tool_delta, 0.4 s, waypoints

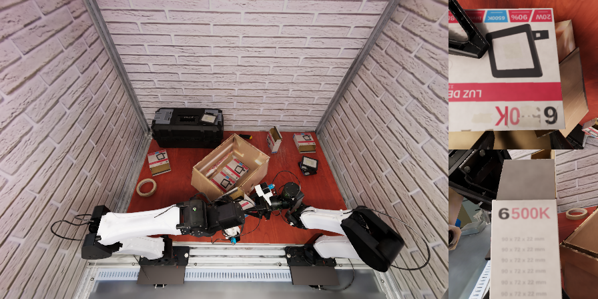R 93 699 272, -99 2 -13, -12 25 96, 37. L 13 656 271, 28 71 65, -81 54 -24, 51. Camera 893, 1 78 63, 100 -2 0

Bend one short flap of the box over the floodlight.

R500500500500500500498 L503493504502499498499
